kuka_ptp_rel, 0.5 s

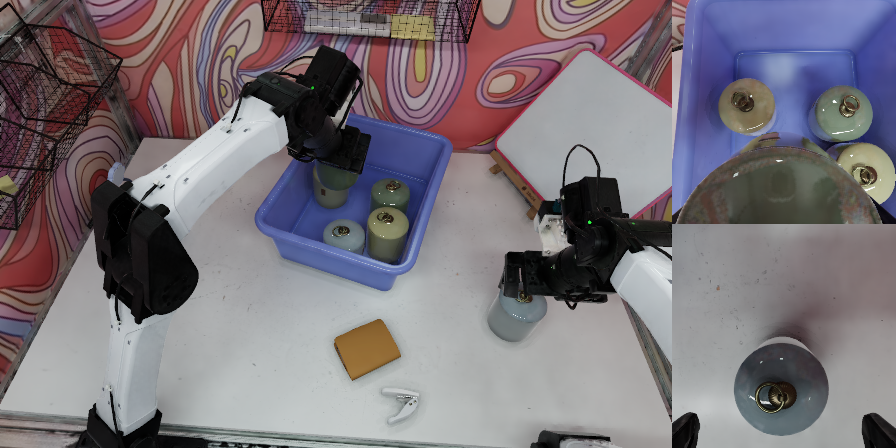R joints 1 69 57 -57 0 0, 264 -304 140, 36 0 -93, -1 -100 0, 93. L joints -33 120 125 -59 -8 -11, 460 32 228, 56 -19 -80, -32 -95 0, 80. Camera -123 -3 736, 64 4 -77, 6 -100 0

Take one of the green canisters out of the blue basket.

R: GRIP(93.6)
L: PTP_REL {A1 0.62, A2 -16.71, A3 -22.70, A4 4.89, A5 -1.07, A6 -1.94}
L: GRIP(68.2)
